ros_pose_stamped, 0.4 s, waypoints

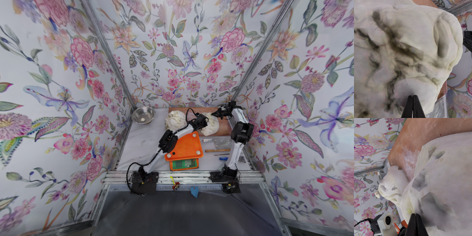R 520 -295 151, 38 73 -57, -31 -47 -82, 0. L 437 -213 105, 51 -62 -59, -6 -71 70, 0. Camera -127 59 893, 63 0 -78, 0 -100 0
right_pose: {position: {x: 0.5203, y: -0.2945, z: 0.1506}, orientation: {x: -0.853, y: 0.234, z: -0.095, w: 0.456}}
right_gripper: {position: 0.0000}
left_pose: {position: {x: 0.4369, y: -0.2134, z: 0.1051}, orientation: {x: 0.888, y: 0.076, z: 0.256, w: 0.374}}
left_gripper: {position: 0.0000}

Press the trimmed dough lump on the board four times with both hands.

right_pose: {position: {x: 0.5244, y: -0.2984, z: 0.1740}, orientation: {x: -0.849, y: 0.236, z: -0.095, w: 0.463}}
left_pose: {position: {x: 0.4416, y: -0.2151, z: 0.1147}, orientation: {x: 0.893, y: 0.068, z: 0.251, w: 0.367}}
